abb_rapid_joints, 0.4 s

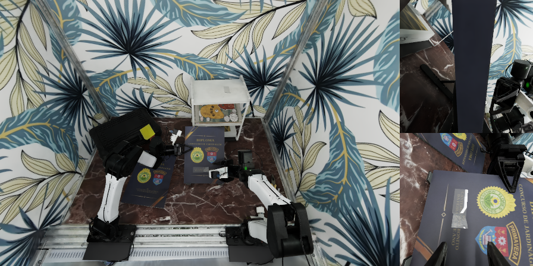R joints 6 72 34 -13 -42 -90, 278 -157 121, 38 73 -57, 78 8 62, 49. L joints -24 132 63 70 59 -54, 403 -27 118, 14 -99 2, -58 -7 81, 17. Camera -116 -67 895, 63 -1 -78, 2 -100 3
T_ROB_R: MoveAbsJ [6.0,71.6,34.1,-13.1,-42.4,-89.9], vmax, fine, tool0;
T_ROB_R: g_MoveTo 49.4;
T_ROB_L: MoveAbsJ [-23.8,131.8,63.0,70.5,58.7,-54.4], vmax, fine, tool0;
T_ROB_L: g_MoveTo 17.1;

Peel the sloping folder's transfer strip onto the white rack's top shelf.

T_ROB_R: MoveAbsJ [6.4,72.0,32.8,-14.0,-42.8,-90.3], vmax, fine, tool0;
T_ROB_R: g_MoveTo 49.8;
T_ROB_L: MoveAbsJ [-23.8,131.1,62.4,68.9,58.6,-52.5], vmax, fine, tool0;
T_ROB_L: g_MoveTo 2.4;
